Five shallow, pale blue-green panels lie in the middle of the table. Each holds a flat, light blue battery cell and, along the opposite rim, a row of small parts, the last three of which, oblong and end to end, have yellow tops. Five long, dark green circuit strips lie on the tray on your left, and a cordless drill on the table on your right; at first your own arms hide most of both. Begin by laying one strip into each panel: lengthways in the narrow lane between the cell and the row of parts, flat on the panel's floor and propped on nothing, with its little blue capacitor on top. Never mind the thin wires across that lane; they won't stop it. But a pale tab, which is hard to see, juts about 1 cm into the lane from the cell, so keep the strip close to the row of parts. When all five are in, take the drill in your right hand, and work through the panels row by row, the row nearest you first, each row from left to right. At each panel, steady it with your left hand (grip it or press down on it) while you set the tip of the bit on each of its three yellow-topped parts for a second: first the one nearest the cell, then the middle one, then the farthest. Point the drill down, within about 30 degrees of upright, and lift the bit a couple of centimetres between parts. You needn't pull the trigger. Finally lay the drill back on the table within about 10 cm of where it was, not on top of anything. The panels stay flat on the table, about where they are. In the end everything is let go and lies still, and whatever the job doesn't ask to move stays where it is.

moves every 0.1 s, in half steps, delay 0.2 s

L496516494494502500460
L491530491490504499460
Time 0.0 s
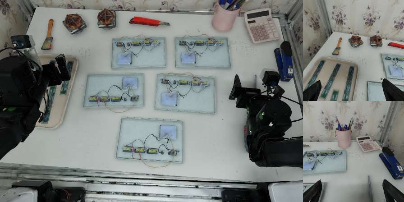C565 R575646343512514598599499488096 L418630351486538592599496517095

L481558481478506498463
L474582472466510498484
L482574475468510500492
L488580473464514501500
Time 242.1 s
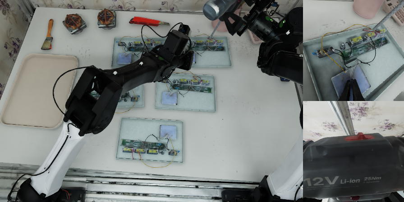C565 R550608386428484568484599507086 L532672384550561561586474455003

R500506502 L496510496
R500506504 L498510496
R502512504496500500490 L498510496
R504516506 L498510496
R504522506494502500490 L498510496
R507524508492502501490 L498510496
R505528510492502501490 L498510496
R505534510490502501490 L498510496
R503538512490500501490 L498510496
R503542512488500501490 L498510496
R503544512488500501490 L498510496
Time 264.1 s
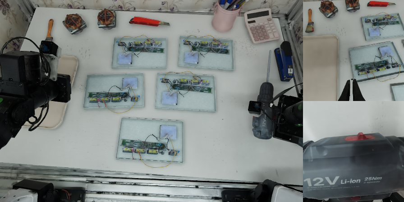C565 R594660309508598518530481594086 L434635335509571570599500488003

R466528424459498519490
R469516434467498516490
R474508444473498512490
R478502451477500510490
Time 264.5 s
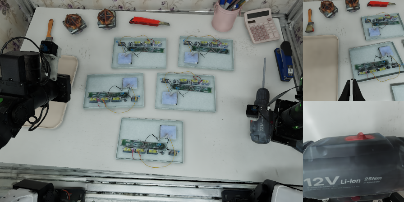C565 R592663306505599510529489595086 L434635335509571570599500488003

R483502457480500507490
R487502463482500507490
R490500471486500505490
R492500477488500505490
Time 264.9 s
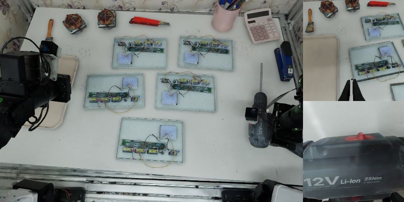C565 R591664303502600505529494595086 L434635335509571570599500488003

R495500484492500503490
R497500492
hold
hold
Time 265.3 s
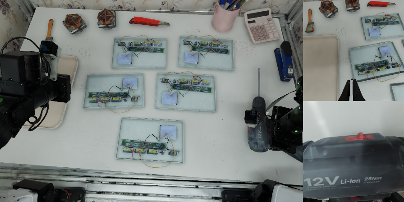C565 R589664300500600500529500596086 L434635335509571570599500488003

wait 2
R502514502
R502526502
R500534502
R500530500
R500528500
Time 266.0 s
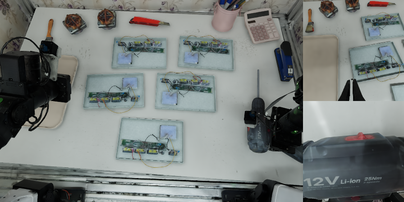C565 R589665300500600499529501596086 L434635335509571570599500488003

R502526502
R502528502
R500530500
R500528500
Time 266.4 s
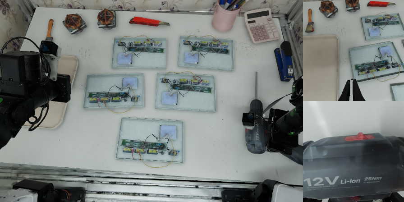C565 R589669300500600499529501596086 L434635335509571570599500488003

R500528500
R500522502
R500516500
R500512500
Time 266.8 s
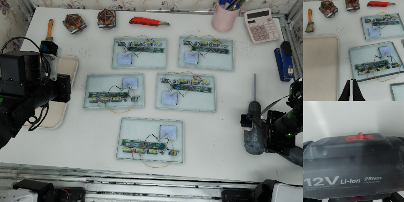C565 R589672300499600499529501596086 L434635335509571570599500488003

R500510498
R500510496
R500510496
R500508496
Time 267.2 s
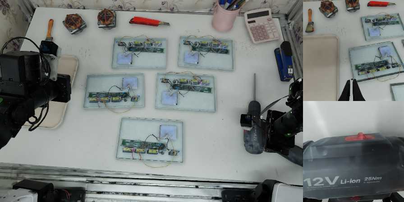C565 R589672300500600500529500596086 L434635335509571570599500488003

hold
hold
hold
R500500502502500500514
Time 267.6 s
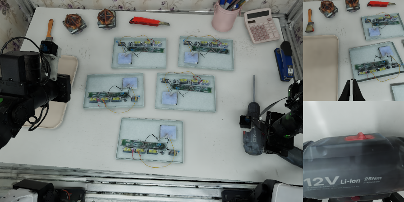C565 R589673300500600499529501596086 L434635335509571570599500488003

R500500502502500500510
R500500502502500500510
hold
R498502494
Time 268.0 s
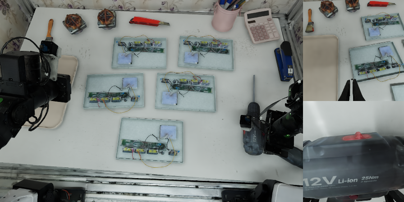C565 R589673300500600501529499596094 L434635335509571570599500488003

R498502494
R498502494
R498502494
R498484494
R498466494
R498432494
R500406498
R498390494
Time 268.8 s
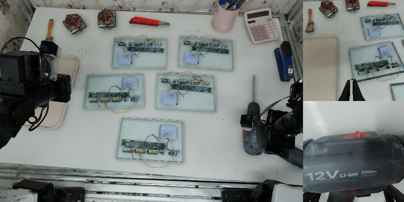C565 R589671300500600501529499596094 L434635335509571570599500488003

R493390484490500503500
R490428477488500503500
R490466473486500503500
R490494473486500503500
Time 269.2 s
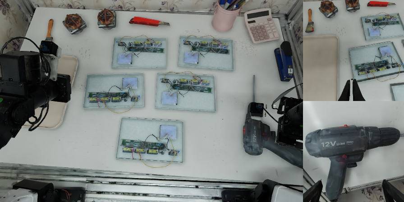C565 R591654304502600506530494595094 L434635335509571570599500488003

R493498482490500503500
R495498490494500500500
R498498494
R498498496
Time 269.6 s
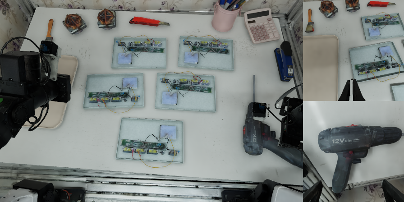C565 R590652301500600502530498596094 L434635335509571570599500488003

hold
hold
hold
hold
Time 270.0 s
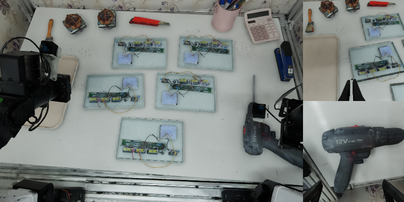C565 R589652300500600500529500596094 L434635335509571570599500488003

hold
hold
hold
hold
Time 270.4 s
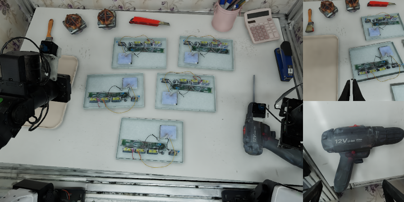C565 R589651300500600500530500596094 L434635335509571570599500488003

hold
hold
hold
hold
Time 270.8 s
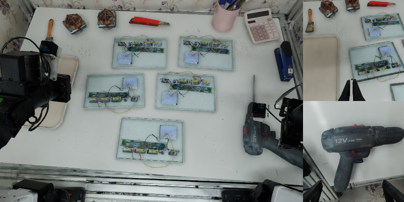C565 R590651300500600500530500596094 L434635335509571570599500488003

hold
hold
hold
hold
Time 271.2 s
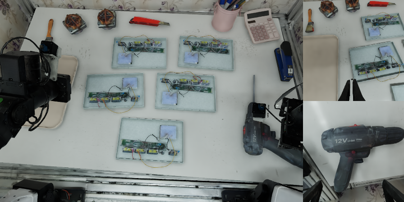C565 R590651300500600500530500596094 L434635335509571570599500488003

hold
hold
hold
hold
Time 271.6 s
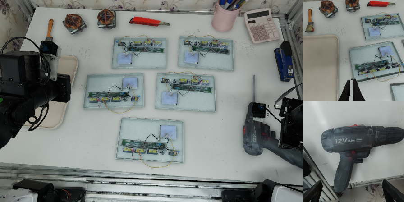C565 R590651300500600500530500596094 L434635335509571570599500488003

done
